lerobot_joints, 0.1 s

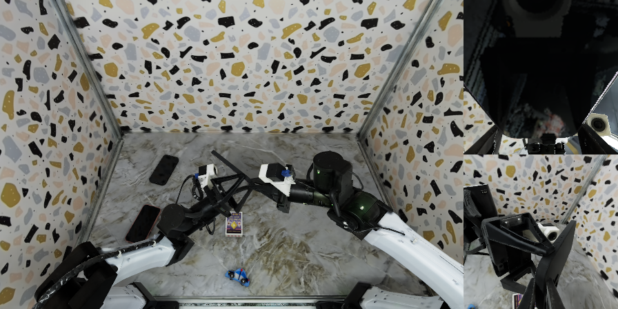R joints 42 66 65 -17 -27 -26, 224 -5 356, 35 90 -27, 92 -26 31, 11. L joints -40 75 27 72 21 -98, 237 22 337, 42 -82 40, -20 34 92, 74. Camera -138 62 889, 65 -1 -76, 0 -100 1
{"right_j1.pos": 41.7, "right_j2.pos": 65.8, "right_j3.pos": 65.0, "right_j4.pos": -17.4, "right_j5.pos": -27.2, "right_j6.pos": -26.2, "right_grip.pos": 12, "left_j1.pos": -40.4, "left_j2.pos": 74.7, "left_j3.pos": 26.5, "left_j4.pos": 72.4, "left_j5.pos": 20.7, "left_j6.pos": -97.6, "left_grip.pos": 80}

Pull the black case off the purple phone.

{"right_j1.pos": 41.2, "right_j2.pos": 64.6, "right_j3.pos": 56.6, "right_j4.pos": -7.6, "right_j5.pos": -29.8, "right_j6.pos": -22.4, "right_grip.pos": 0, "left_j1.pos": -40.4, "left_j2.pos": 72.7, "left_j3.pos": 24.2, "left_j4.pos": 68.2, "left_j5.pos": 20.3, "left_j6.pos": -95.9, "left_grip.pos": 68}
